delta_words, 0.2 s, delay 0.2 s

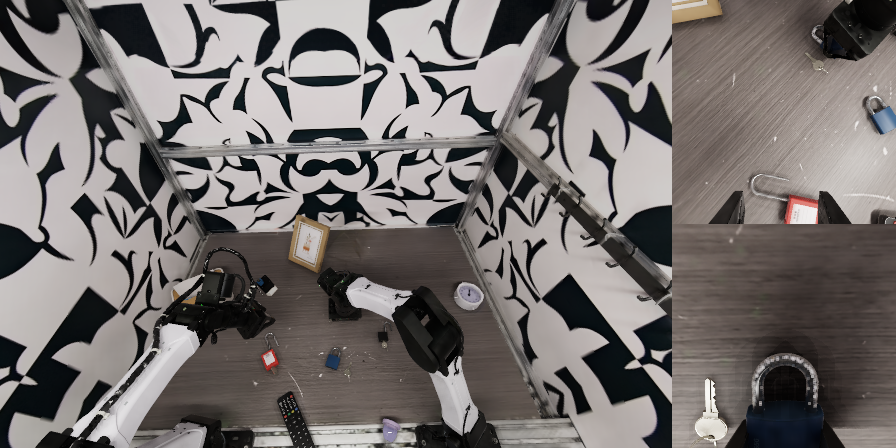R 13 859 404, -1 98 19, 100 0 3, 37. L -209 709 332, 48 80 37, 69 -8 -72, 45. Camera 877, -1 72 70, 100 2 0

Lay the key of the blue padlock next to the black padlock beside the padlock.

R right 3 down 2 away 1 cw 1 tipright 1 close 37 L right 8 up 33 away 6 tipaway 8 cw 3 tipright 3 open 1
